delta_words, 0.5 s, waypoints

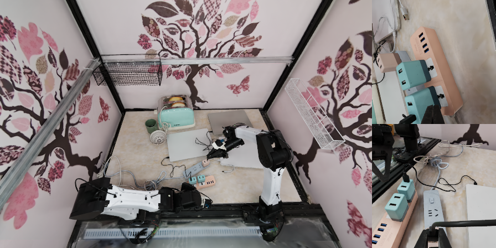R 124 760 396, -87 32 -38, -40 -1 91, 13. L 33 796 231, 45 72 54, -18 66 -73, 0. Camera 883, -1 77 64, 100 1 0

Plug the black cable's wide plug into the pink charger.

R right 2 down 17 away 3 ccw 1 tipright 1 close 13 L right 0 tipaway 0
